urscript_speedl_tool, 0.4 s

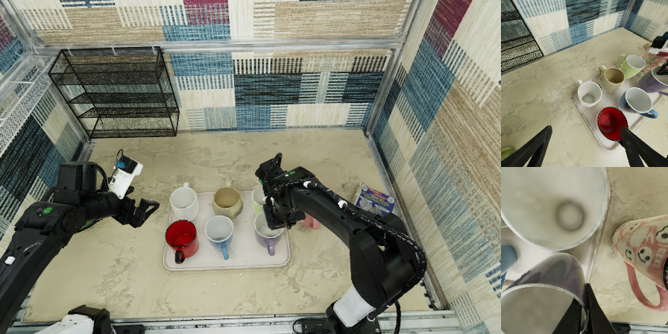R 79 769 423, 2 99 17, 97 -5 22, 7. L -291 644 429, 42 67 61, 83 -2 -55, 94. Camera 870, -1 77 63, 100 2 0

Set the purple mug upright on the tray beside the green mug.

speedl(in_tool([-0.016, 0.001, 0.038, -0.01, -0.03, 0.00]), a=5) # right
rq_move(255) # right
speedl(in_tool([0.003, 0.001, -0.001, 0.00, 0.01, 0.00]), a=5) # left
rq_move(0) # left
